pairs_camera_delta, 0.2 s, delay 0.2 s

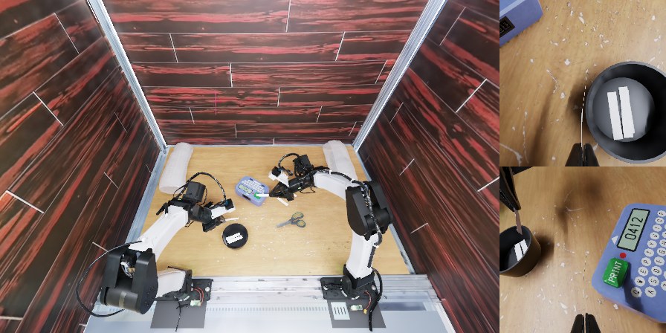R 99 123 890, -84 40 36, 11 -53 84, 0. L -112 222 830, 56 39 73, 29 73 -62, 0. Camera 876, -1 -63 -77

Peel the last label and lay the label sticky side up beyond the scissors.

R: position x=+93 y=-16 z=+30 rotation rx=-29.0 ry=+22.6 rz=+22.9 | L: position x=+11 y=+36 z=-25 rotation rx=-0.6 ry=-3.8 rz=-5.6 grip=-1
